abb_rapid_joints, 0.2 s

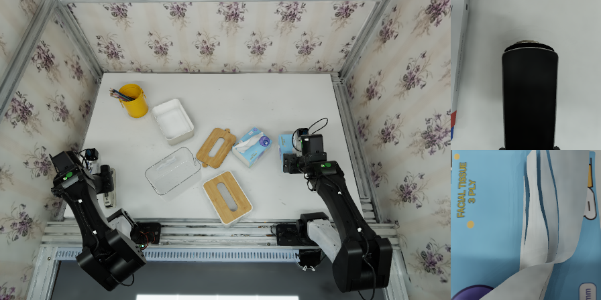R joints 6 55 34 -38 2 3, 246 -279 105, 54 2 -84, 5 -100 0, 74. L joints 39 49 37 -60 9 24, 150 391 101, 34 7 -94, 23 -97 1, 26. Camera -160 -32 965, 46 1 -89, 1 -100 -1
T_ROB_R: MoveAbsJ [6.2,55.1,34.5,-37.5,1.9,3.4], vmax, fine, tool0;
T_ROB_R: g_MoveTo 73.6;
T_ROB_L: MoveAbsJ [39.2,49.2,37.4,-60.0,9.4,24.4], vmax, fine, tool0;
T_ROB_L: g_MoveTo 25.8;

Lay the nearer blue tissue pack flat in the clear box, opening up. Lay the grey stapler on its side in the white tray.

T_ROB_R: MoveAbsJ [11.6,48.7,45.7,-54.2,-2.6,-7.4], vmax, fine, tool0;
T_ROB_R: g_MoveTo 32.8;
T_ROB_L: MoveAbsJ [27.5,61.1,49.0,-55.9,9.1,6.1], vmax, fine, tool0;
T_ROB_L: g_MoveTo 0.0;
